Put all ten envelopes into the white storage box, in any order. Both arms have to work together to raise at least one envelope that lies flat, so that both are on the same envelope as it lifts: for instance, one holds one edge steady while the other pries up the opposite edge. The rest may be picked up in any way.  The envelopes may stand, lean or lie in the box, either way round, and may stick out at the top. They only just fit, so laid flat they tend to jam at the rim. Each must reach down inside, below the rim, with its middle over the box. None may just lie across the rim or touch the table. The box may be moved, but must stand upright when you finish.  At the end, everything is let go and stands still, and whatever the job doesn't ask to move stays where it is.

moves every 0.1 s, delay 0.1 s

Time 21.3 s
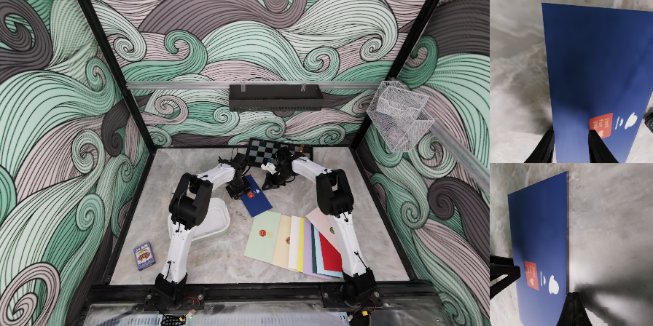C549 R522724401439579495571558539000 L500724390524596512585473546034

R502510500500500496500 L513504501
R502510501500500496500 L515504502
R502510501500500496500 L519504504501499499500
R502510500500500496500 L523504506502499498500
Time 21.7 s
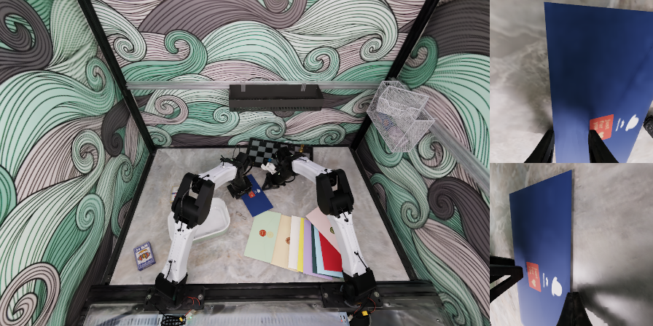C549 R522724401439579495571558539000 L500724390521597511585477547034

R502510500500500496500 L527504508503500495500
R502510500500500496500 L531503510504500493500
R502510500500500496500 L531490510505500492500
R502510500500500496500 L532477510505501492500
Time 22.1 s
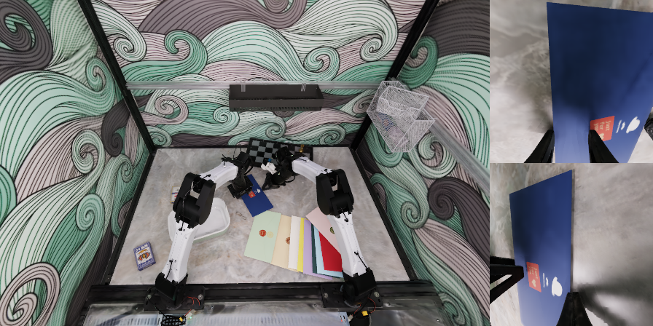C549 R523724401439579495571558539000 L501724390520598510585478549034

R502510500499500496500 L532470510507501489500
R501510500499500496500 L533462510509501486500
R501510499499500496500 L533456512512501481500
R500510499499500497500 L533449513515501477500
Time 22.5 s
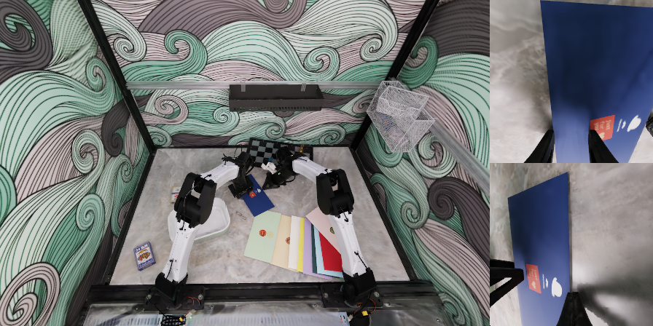C549 R523724402439579496572558539000 L501724390520598509584478549034

R500510498499500497500 L533444514518501472500
R500510498499500497500 L533440520521500469500
R500510497499500497500 L529441522522500468500
R500510497499500497500 L528443523523500467500
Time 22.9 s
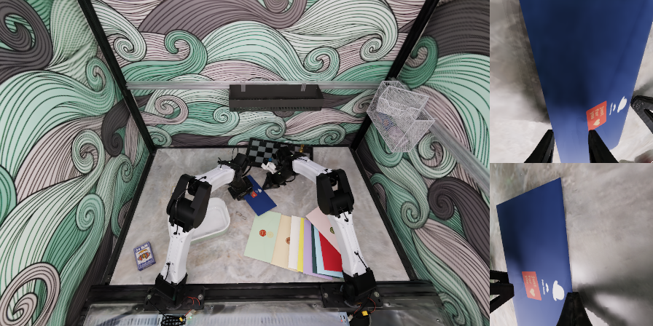C549 R523724402439579496572557539000 L504720387537592515579461548034

R500510497499500497500 L525447523523500468500
R500510497499500497500 L521449522522500471500
R500510497499500497500 L515453521518499478500
R500510497499500497500 L512456520515499485500
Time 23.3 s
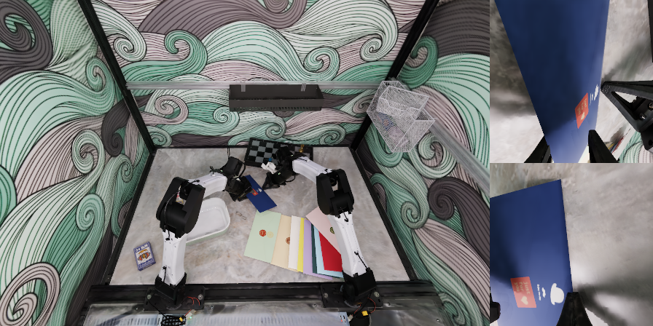C549 R523724402439579497572558539000 L508717389556579525567439541034

R500510497498500496500 L511462518512499489500
R501510497498500496500 L509469514510499492500
R501510497498500496500 L508478512508499494500
R500509498499500497500 L508484512507498495500
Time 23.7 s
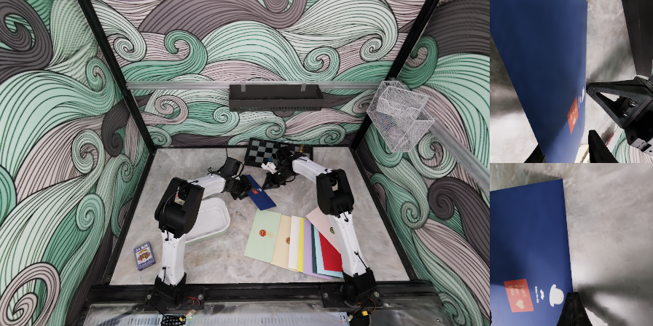C549 R523724402438579497572558539000 L509715391560575529565434538034

R500509498499500497500 L508483512507498495500
R500509498499500497500 L507484510506498496500
R500510497499500496500 L506485508505499496500
R501510497498500496500 L505485508504499497500
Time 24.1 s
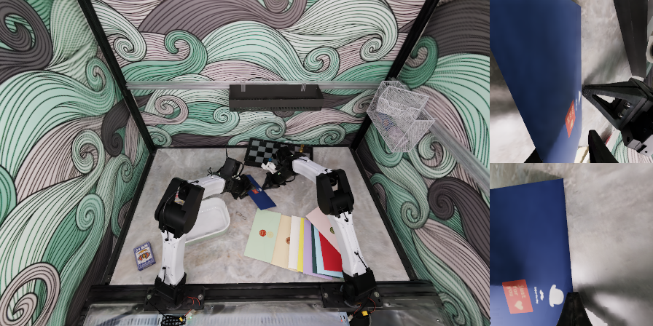C549 R523724402438579497572558539000 L510715392561573531563432536034

R501510497498500496500 L505485507504499497500
R501510497499500496500 L505485507503499497500
R500509498499500497500 L505486507503499497500
R500509498499500497500 L504486506503499497500
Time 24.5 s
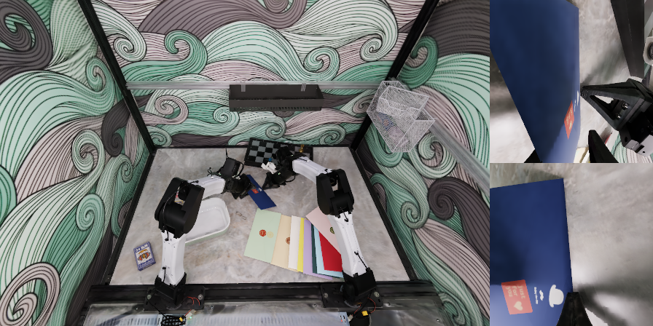C549 R523724402438579497572558539000 L510714392561572532563431536034

R501510497498500496500 L504487506503500498500
R501510497498500496500 L503488505503500498500
R501510497499500496500 L502489504
R500509498499500497500 L501492502
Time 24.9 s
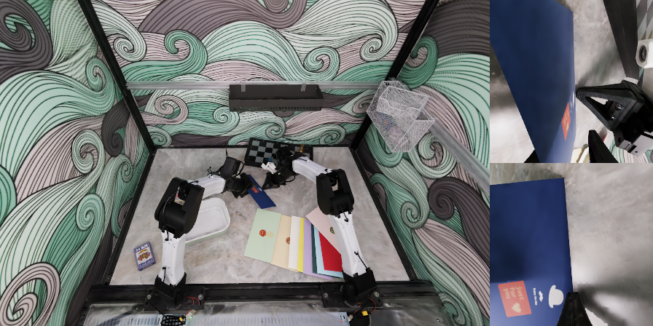C549 R523724402438579497572558539000 L511713394562571533561430536034

R500509498499500497500 L501494501
R501510497499500496500 L501494501
R501510497498500496500 L501494501
R501510497498500496500 L500496500
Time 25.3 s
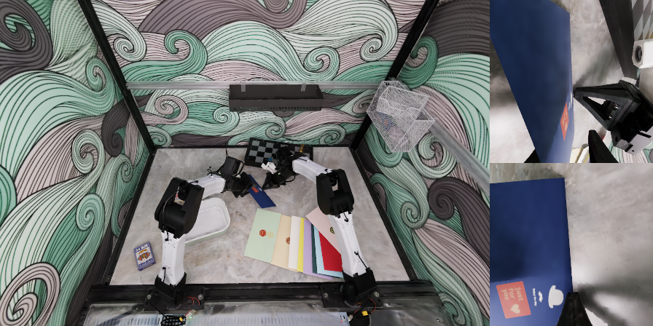C549 R523724402438579497572558539000 L511712394562571533561429535034

R501510497499500496500 L500498500
R500509498499500497500
R500509498499500497500 L500502499
R501510497499500496500 L500502499
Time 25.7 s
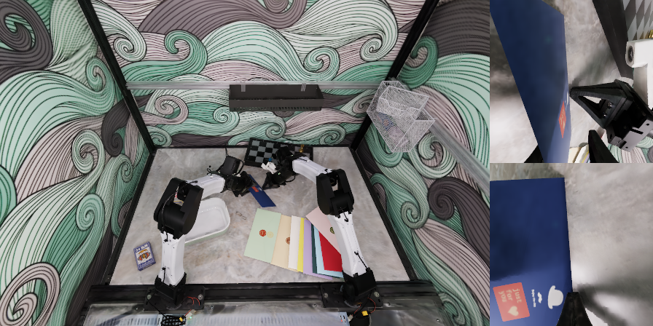C549 R523724402438579497572558539000 L511711394563570534561428535034

R501510497498500496500 L499502499
R501510497498500496500 L499502499
R501510497498500496500 L499502499
R500509498499500497500 L500502499
R500509498499500497500 L500502499
R500506498499500497500 L499502499500500501465
R501502497499500496500 L499502500500500501465
R501503497499500496500 L499502500500500501486
R500503498499500497500
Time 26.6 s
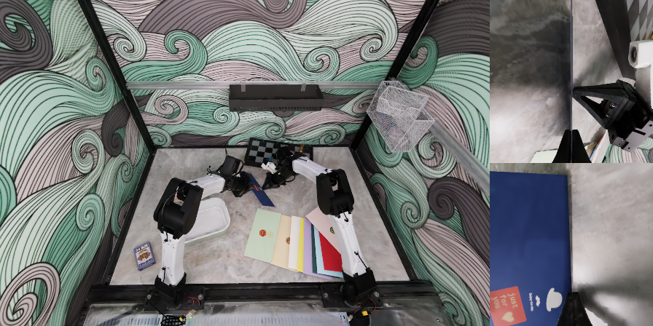C549 R523724402439579497572558539000 L511711394562571534561429536002

R503495499499500497500 L500496501
R506487500499500497500 L500492500
R510477503499500497500 L499483500
R512468505 L498474499
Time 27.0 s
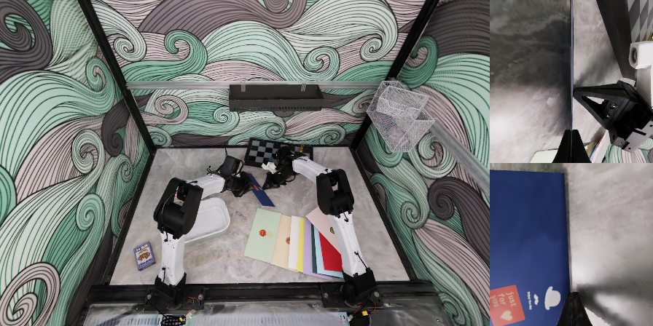C549 R524724402440580496573556538000 L511711394562571534561429536002

R509468502500502498500 L480473495501501501499
R509472497499504498500 L463477490500502502499
R509477488498508496500 L443481479500504503499
R508474482497511496500 L429488468499506504499
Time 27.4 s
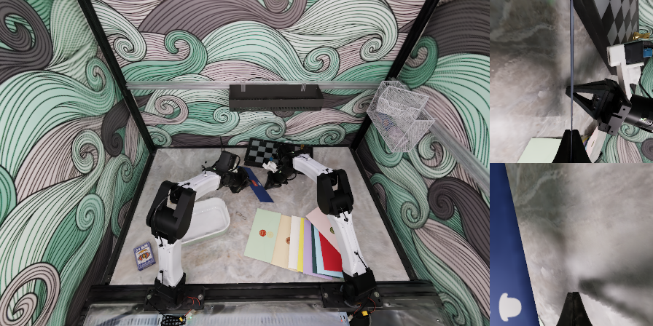C549 R526723400444583493576555535000 L506701394563568537560427532002

R506466477500515496500 L428488458499509502499
R504465475501517495500 L434484454501511499499
R501464472504518495500 L437482453504511496499
R499463473506520496500 L438483452506510495499
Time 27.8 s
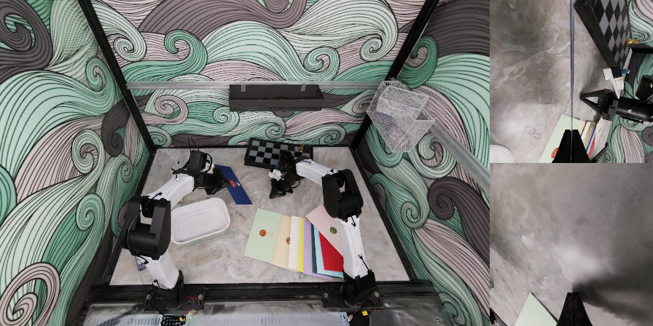C549 R531724388452587490585549520000 L482693385563567539561426527002

R500463474508521498500 L438486452510509494499
R501464476510523499500 L440488452515508493499
R501465477513524501500 L452499456522511495499
R501466477514524502500 L465507461528513498499
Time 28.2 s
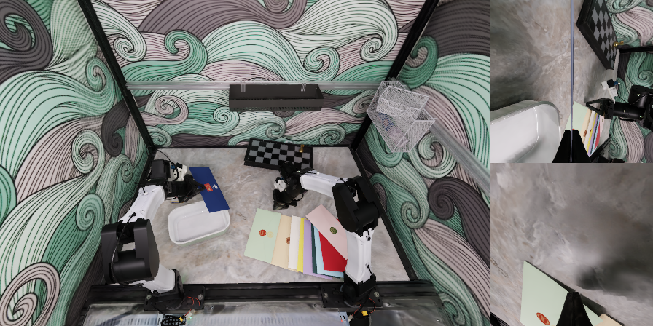C549 R535722369460592498592540502000 L455686372566556550559420512002

R500467478516524505500 L485518470529516500499
R499467480517524508500 L496522478530516502499
R499469482517522511500 L503520485527515502499
R498469485517521514500 L505518489525513502499
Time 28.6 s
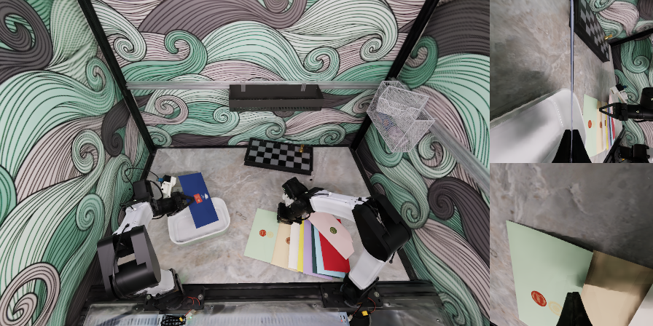C549 R538720355462592510591539489000 L451693364570547554561421489002

R496470490517518516500 L504515494518509501499
R495470492517516516500 L503517497510506500499
R493470497516513516500 L502517498505503498499
R493471499515512516500 L501517498502502498499
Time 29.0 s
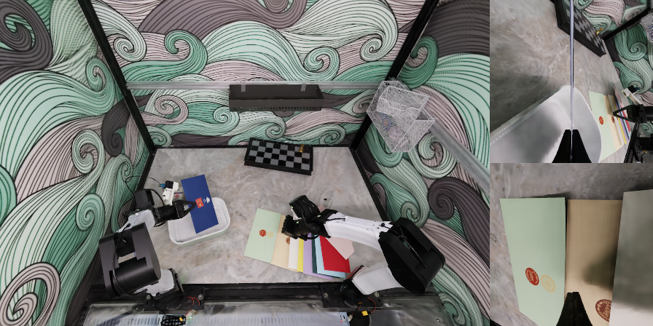C549 R541719344457587525585548480000 L451698362573540556563428470002

R493472503514510516500 L501515496500501497499
R493473504512508515500 L501512496499501497499
R491473509511506512500 L501509496498501496499
R490473512510504510500 L502508495497501496499
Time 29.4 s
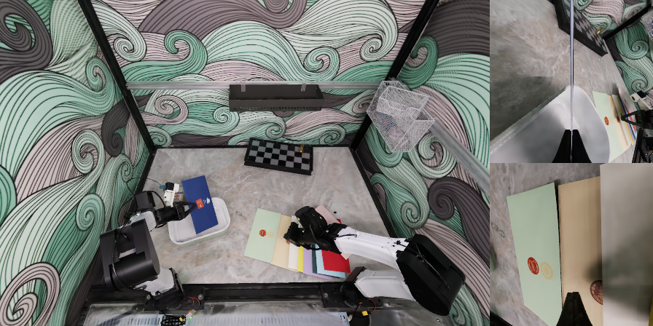C549 R543718340453582532580555477000 L451700363572539557563429468002

R489474514509503508500 L502508494497501496499
R491476513508502507500 L502507494497501496499
R491476512508502507500 L502507494496501496499
R491477511508502507500 L502506494496501496499
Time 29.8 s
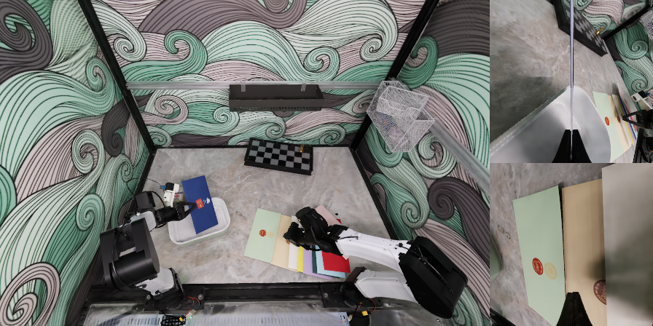C549 R542717341452580535578557476000 L451701363573538557562429468002

R492479510507501506500 L502504495497501497499
R494485507505501504500 L502502496
R497492505502500502500 L502501497
R497494504 L501501498
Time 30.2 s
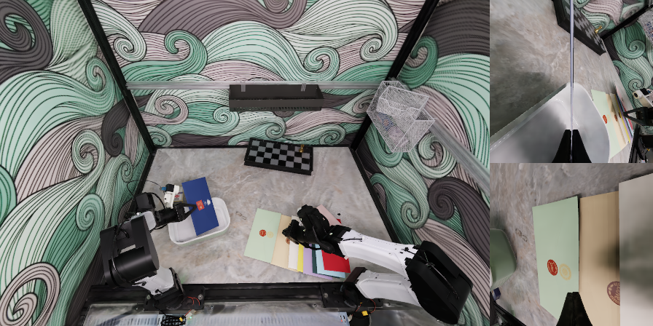C549 R540713342449576539575562478000 L452702362574538555560427468002

R498495503
R498496502
hold
hold
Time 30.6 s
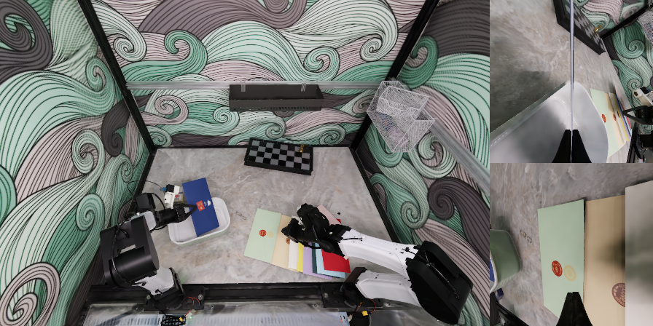C549 R540712343448575540575563479000 L452702361575538555560426469002

hold
R500502499 L502497499500500500535
R499503498 L505494498500500500535
R499504498 L502498500497492510523
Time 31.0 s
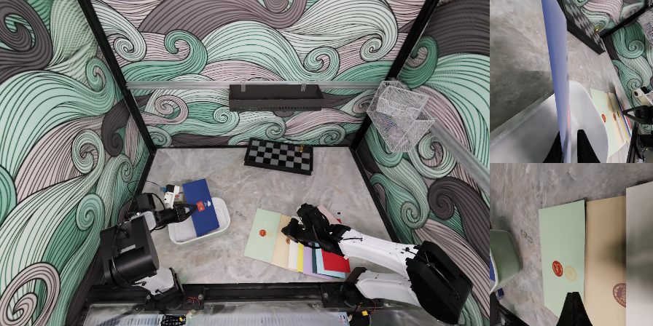C549 R540712343448575540575563479000 L452702361575538555560426469035

R498506497 L499502504494485521500
R498507497 L491505507491478530500
R498509496 L482509512490473534500
R499511495 L474510509489470534500
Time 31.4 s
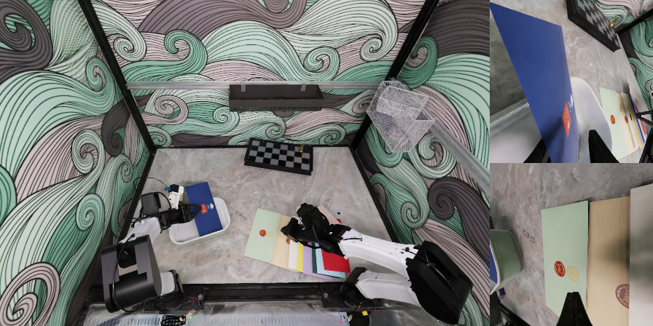C549 R539711344447574541574564480000 L454701360562552559574437478035

R501514495 L470510503487469533500
R502515494 L471501496489471530500
R503517493498501498500 L472490493491473527500
R503518492498501498500 L477473490495477522500
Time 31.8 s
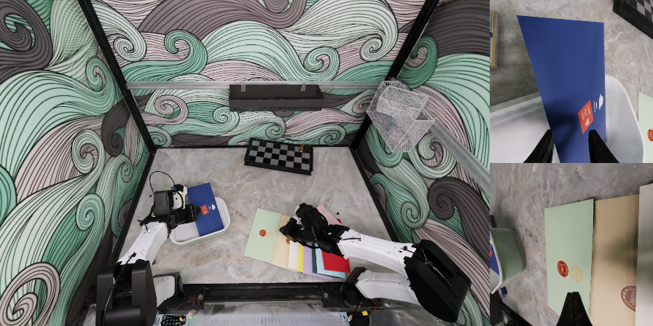C549 R538711344446573541574565481000 L451705359531574560592460501035

R503518493498502497500 L481463486498480519500
R503516494498502497500 L502474490495492515500
R503516495498502498500 L521491495491503512500
R504516495498502498500 L543503500486513509500
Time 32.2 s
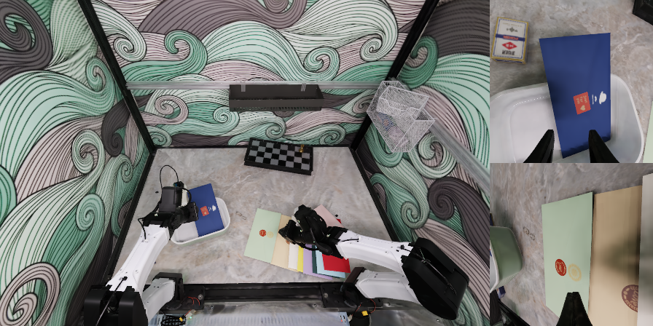C549 R537713343446573541573565481000 L452697355515580558597476509035

R505517494498501497500 L557506503485518507500
R504516493498501497500 L566499503488519504500
R504515493498501497500 L570489503492519502500
R505516493498501497500 L571493499491517501500
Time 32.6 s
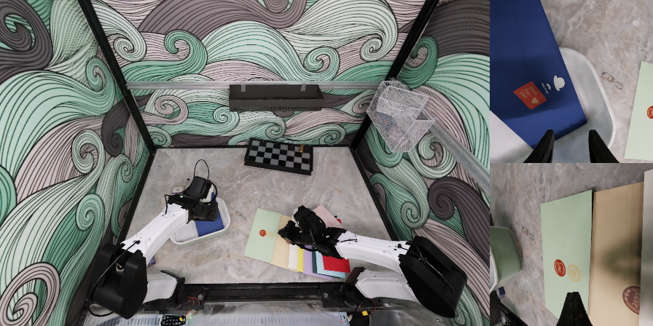C549 R536714342446573541573565481000 L472701355522591536598481489035

R505516494498501497500 L571502495488516501500
R505517494498502497500 L563519489483512504500
R505516494497501497500 L554531486481508506500
R505515494498501497500 L540536485482503507500
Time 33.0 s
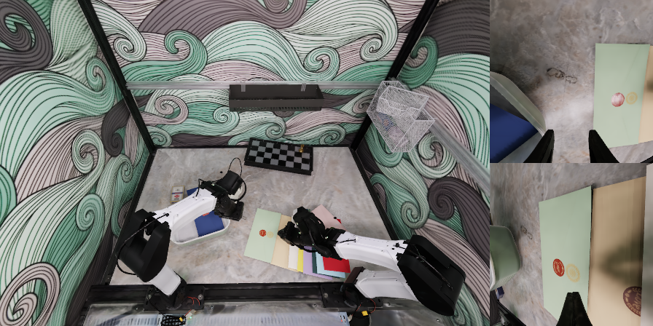C549 R536715342446573541573565481000 L498707352525596513593479470035

R506515494498501497500 L531535485484500507500
R506515493498501497500 L522527489488497506500
R506516493497502497500 L518520493492496505500
R506520493497502497500 L512513498496496504500
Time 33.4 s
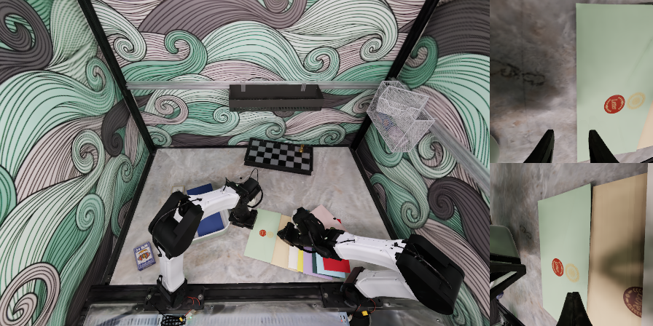C549 R536715342446573541573565481000 L505719348520598496594480471035

R506523494498501497500 L507510501499496502500
R507525494498501497500 L505507503501497502500
R506522495499501498500 L504507504502497501500
R504517497 L503508504503498502500
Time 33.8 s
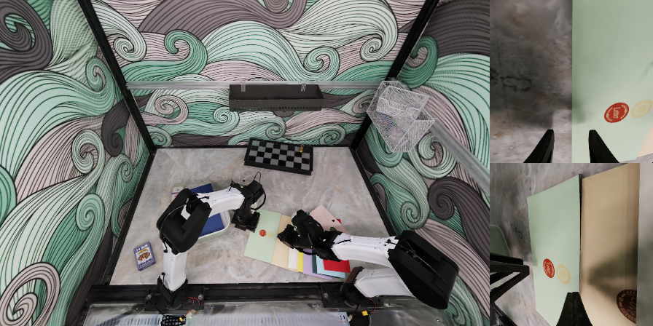C549 R536720341447574540574564480000 L507722347519598492594480474035

R504515497 L502508503502498502500
R504515497 L501508501502498502500
R506515496499501498500 L500509501502498503500
R506515495498501497500 L500508500502498503500
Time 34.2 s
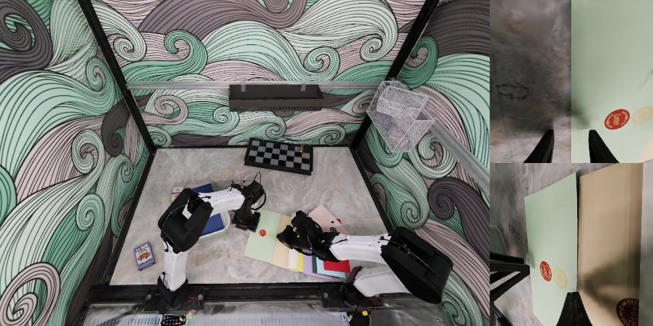C549 R536721341446573541573565480000 L508724347520598493594479474035

R507514495498501497500 L500507501502498503500
R507514494498501497500 L500507501502498503500
R507513494498501497500 L500507501502499503500
R507513494498501497500 L500507501502499503500
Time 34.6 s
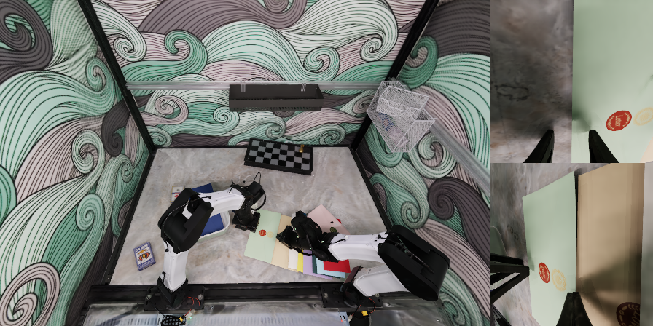C549 R535722341446573541573565480000 L507724347520598493594479474035

R507513494498501497500 L500507501502499503500
R507513494498501497500 L500507501502499503500
R507511494498501497500 L500507501502499503500
R504506496 L500507501502499503500
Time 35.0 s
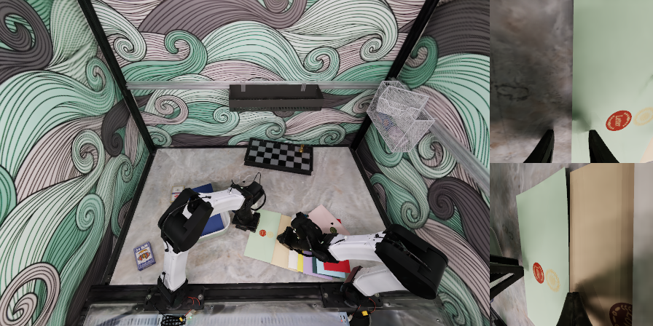C549 R536724341446574541573565480000 L507724347520598493594479474035

R504506496 L500507501502499503500
R504506496498500498500 L500507501502499503500
R504506496498500498500 L500507501502499503500
R504506496498500498500 L500507501502499503500
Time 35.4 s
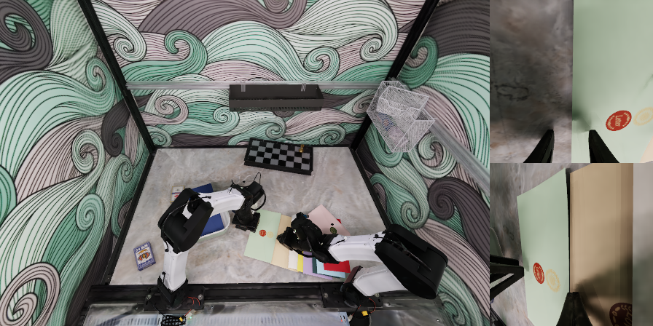C549 R536724341446573542573565480000 L507724347520598493594479474035

R504506497498500498500 L500507501502499503500
R504506497498500498500 L500507501502499503500
R504505497498500498500 L500507501502499503500
R502508498498500498500 L504505500502499503500
R501511500498500498500 L508504498502499503500
R501510500497500498500 L510504497502499503500
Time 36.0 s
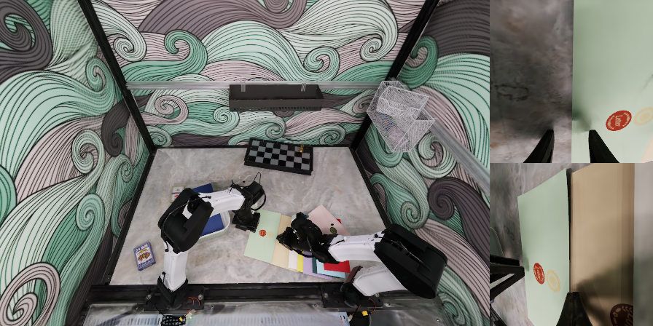C549 R536724341446572543573566480000 L508724347520598493594479474035

R503510498497500497500 L512504497502499502500
R505510496496500496500 L512504499501498502500
R505510495496500496500 L512505500501498502500
R506509495496500496500 L512505499501498503500
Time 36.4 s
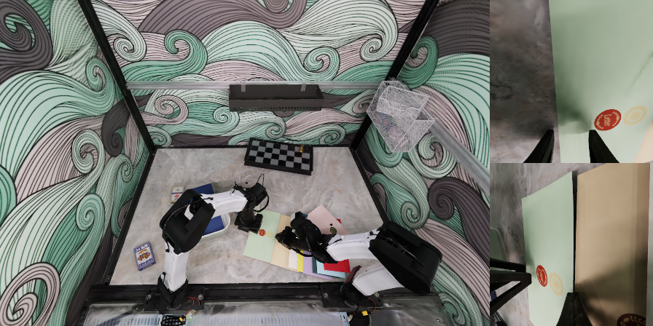C549 R535724342445571544572567481000 L510724346520598493594479473035

R506510495496500496500 L512505498501498503500
R506510495496500496500 L513505498501498502500
R506510495496500496500 L516505497
R506509495496500496500 L520505496
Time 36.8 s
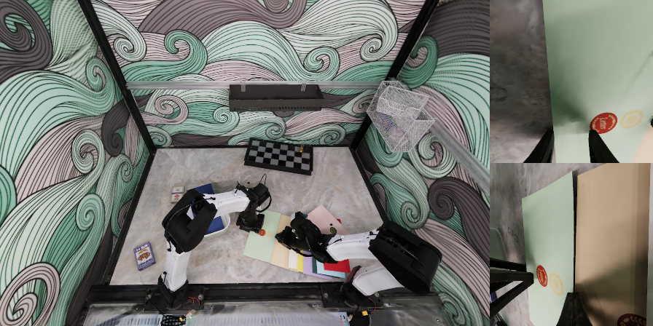C549 R535724342445571544572567481000 L511724346517598494595482475035

R506510495496500496500 L523505495500500497500
R506510495496500496500 L527504494499500495500
R506510495496500496500 L531504492499500492500
R506510495496500496500 L531491492499501491500
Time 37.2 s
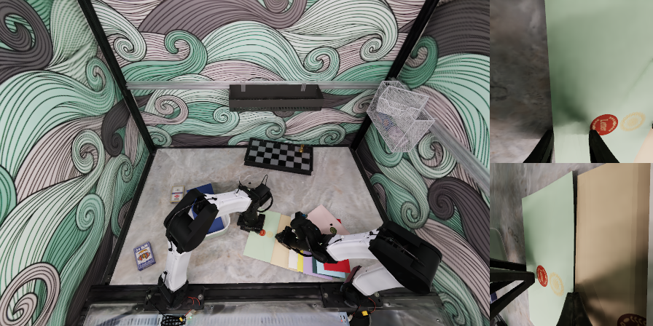C549 R535724342445571544572567481000 L511724346515599494596484476036

R506510495496500496500 L531478492498501490500
R506510495496500496500 L532470492497502486500
R506510495496500496500 L534463492497502482500
R506510495496500496500 L535459493496502475500
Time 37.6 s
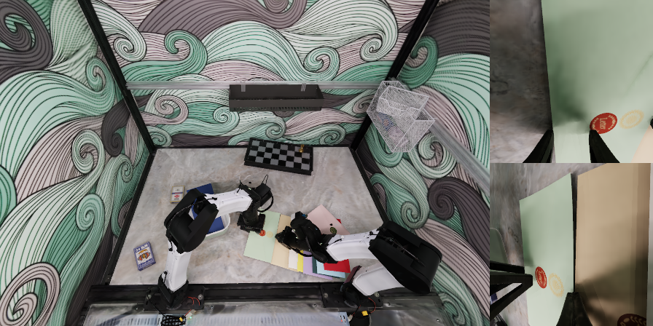C549 R535724342445571544572567481000 L511723345514599493596484477036

R506510495496500496500 L537453495495502469500
R506510495496500496500 L538452495494502462500
R506510495495500496500 L538455495494503459500
R506510494495500496500 L536461496494503457500
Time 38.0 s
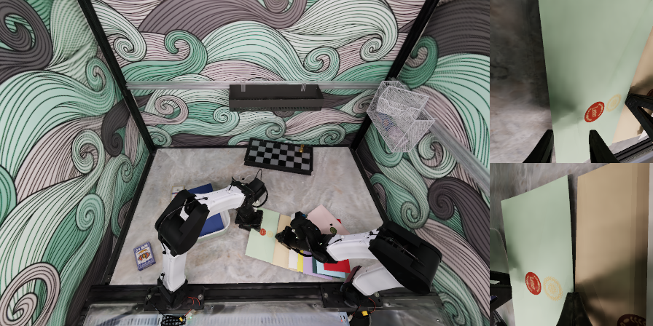C549 R535724343445571544572567481000 L512717344530594487593468482036

R505510494495499496500 L534464499495504458500
R505510494495499496500 L520471501496503464500
R505510494495499496500 L512475506498501469500
R505510494495499496500 L510478505501501477500
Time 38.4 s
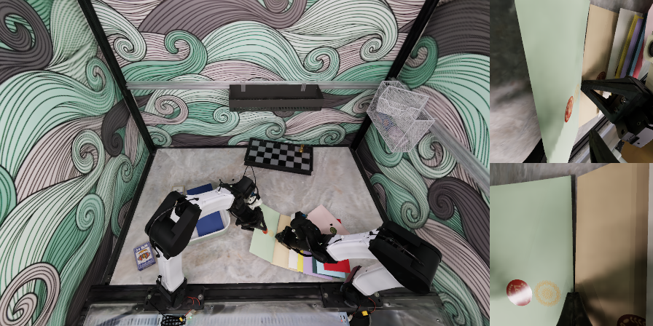C549 R535724343445571544572567481000 L518711342562576479575435487036

R505510494495500496500 L511479505503502485500
R505509494495500496500 L510484505505502490500
R506510494495500496500 L507491505505501494500
R506510494495499496500 L505502506505500496500
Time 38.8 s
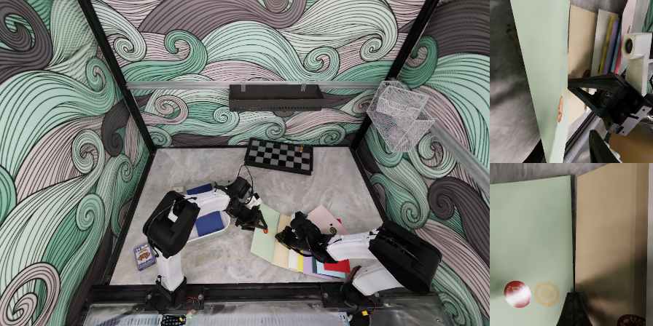C549 R535724343445571544572567481000 L520709342571566477565425488036

R506510494495499496500 L504510505505500497500
R506510494495499496500 L503509505504500498500
R505510493495499496500 L504506505503500498500
R505510493495499496500 L504502505503500499500
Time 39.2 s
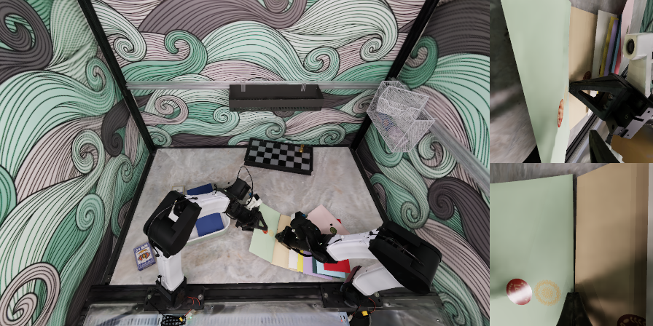C549 R535724343445571544572567481000 L520711343573565478564424486036

R505510493495499496500 L503500504503500499500
R505509494495499496500 L502501504
R506510494495499496500 L502501503
R506510494495499496500 L501501503
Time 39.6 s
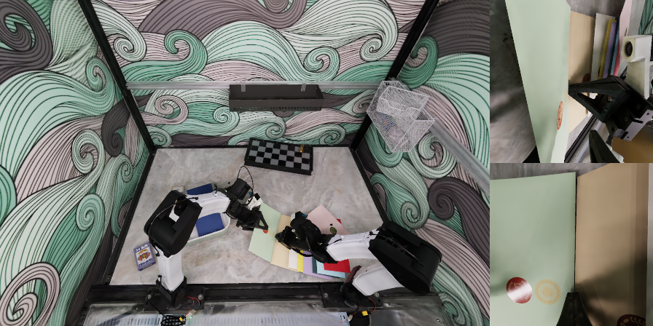C549 R535724343445571544572567481000 L521711343573564479563424485036

R505510494495499496500 L501502502
R505510493495499496500 L500502501
R505510493496499496500
R505510494495499496500
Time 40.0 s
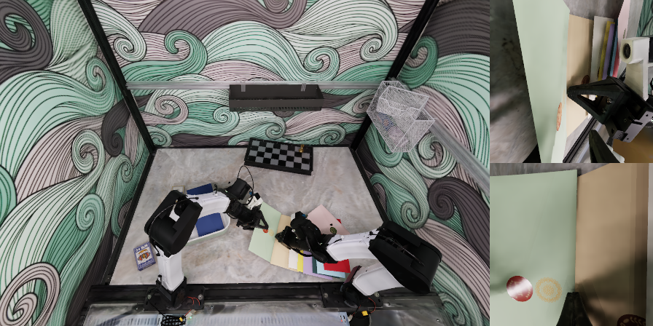C549 R535724343445571544572567481000 L521711344574564479562423484036

R506510494495499496500
R505506494495499496500 L500501500500500501464
R505503494495499496500 L500501500500500501464
R505503493495499496500 L500501500500500501485
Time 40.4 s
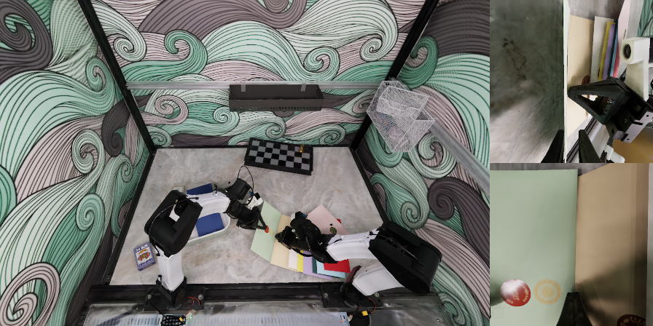C549 R535724342446572544572566480000 L520713344572566480564425485002

R504502494496499497500 L502496499
R506493494497499498500 L502492499
R508485494497499498500 L501488500
R511476494498499498500 L500479500
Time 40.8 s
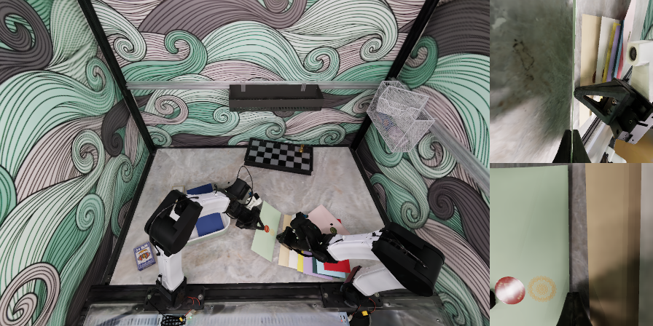C549 R537724341448574542574564479000 L520713344572566480564425485001

R511467497 L499470501
R511468507504496498500 L483467509502497495499
R512474514507493494500 L467466517504495491499
R520482520511487486500 L446466524507491485499
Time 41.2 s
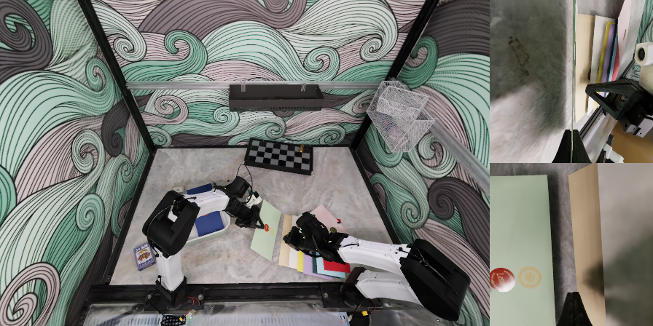C549 R543719339452578541577559477000 L518708345574565480563424485002

R526483524514483481500 L433471523508490482499
R532479528517478477500 L429472517507488481499
R535476530519474474500 L430470514507488480499
R539475530519471472500 L431468510507485480499
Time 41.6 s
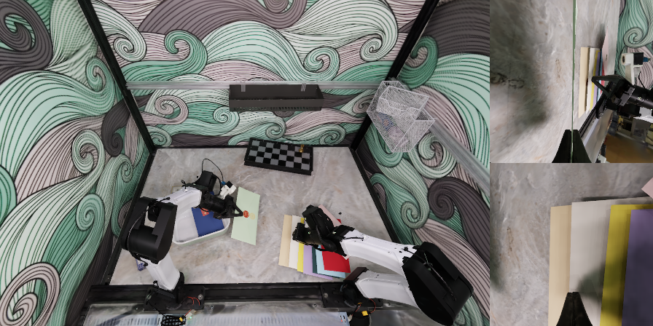C549 R554719344465584541590543490000 L496702355584554498554416490002

R542475529518469470500 L431468507507483481499
R544476526515468468500 L431467504511481483499
R545476525514467467500 L431466505516481484499
R546477523511467467500 L441471504524485490499
